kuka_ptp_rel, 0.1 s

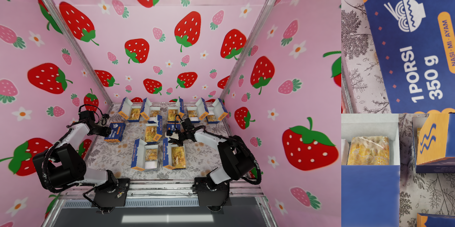R joints 27 90 48 -19 -45 -53, 244 -50 107, -2 79 -62, 100 2 0, 2. L joints 22 86 61 -41 2 36, 321 431 126, 38 12 -92, -20 -96 -21, 73. Camera -73 -51 800, 64 -1 -77, -1 -100 0

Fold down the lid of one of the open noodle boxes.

R: PTP_REL {A1 0.06, A2 -0.17, A3 -0.16, A4 0.21, A5 0.08, A6 0.15}
R: GRIP(0.0)
L: GRIP(74.0)
